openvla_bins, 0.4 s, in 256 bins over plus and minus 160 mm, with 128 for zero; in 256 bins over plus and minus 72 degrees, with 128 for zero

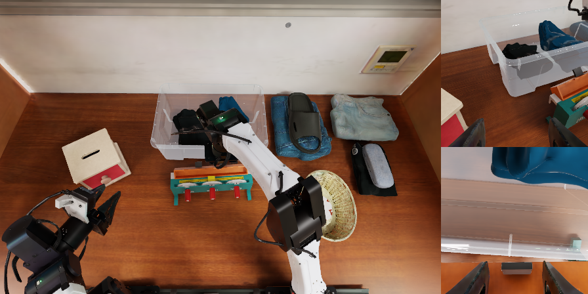R 6 39 775, -2 36 93, 100 -6 4, 36. L -285 116 617, 39 -65 66, 92 36 -19, 45. Camera 820, 1 -47 -88

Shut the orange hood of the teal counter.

128 128 128 128 128 128 94 128 128 128 128 128 128 122
